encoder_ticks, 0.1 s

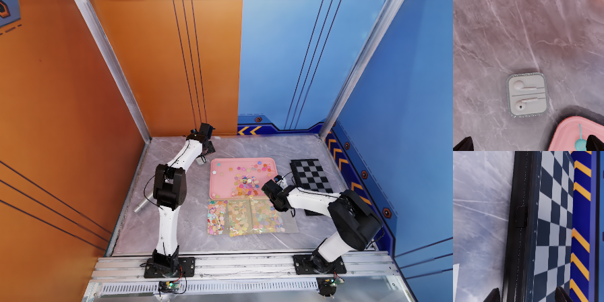R joints 36 92 44 -37 57 12, 284 -274 66, 53 -66 -54, 7 -60 80, 43. L joints -16 125 110 -48 -17 -36, 521 205 114, 50 18 -85, 40 -92 4, 87. Camera -142 63 887, 66 0 -75, -2 -100 -2
2455,3092,2549,1630,2696,2184,43,1861,3472,3300,1506,1856,1636,87

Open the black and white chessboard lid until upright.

2476,3132,2587,1504,2737,2259,37,1856,3529,3404,1387,1852,1596,86
